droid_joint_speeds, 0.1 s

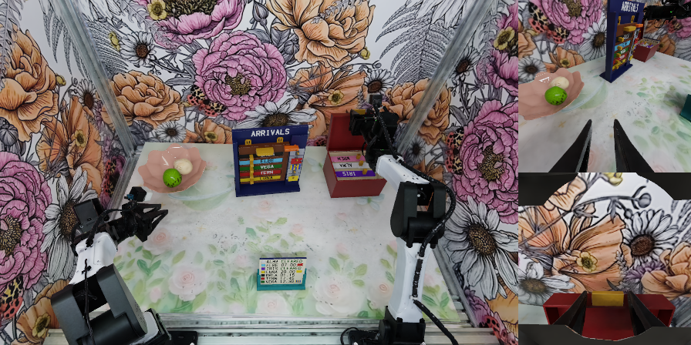R joints -3 130 105 21 -7 -1, 676 -318 262, 100 6 -6, 6 -100 1, 56. L joints 33 76 42 -20 65 51, 316 328 177, 70 -62 -35, -66 -75 0, 26. Camera -140 58 887, 65 -2 -76, -1 -100 2

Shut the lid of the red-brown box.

[0.01, 0.14, 0.21, -0.06, 0.01, 0.00, 0.39, 0.00, 0.00, 0.00, 0.00, 0.00, 0.00, 0.71]
